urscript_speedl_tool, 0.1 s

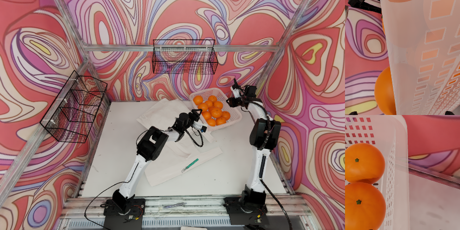R 419 764 763, -24 64 73, 94 -2 33, 51. L 179 775 642, 72 10 69, -10 99 -3, 70. Camera 881, 0 77 63, 100 0 0

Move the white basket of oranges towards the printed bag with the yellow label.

speedl(in_tool([-0.002, 0.005, 0.000, 0.01, -0.03, 0.01]), a=5) # right
rq_move(118) # right
speedl(in_tool([0.000, 0.000, 0.000, 0.00, 0.00, 0.00]), a=5) # left
rq_move(65) # left
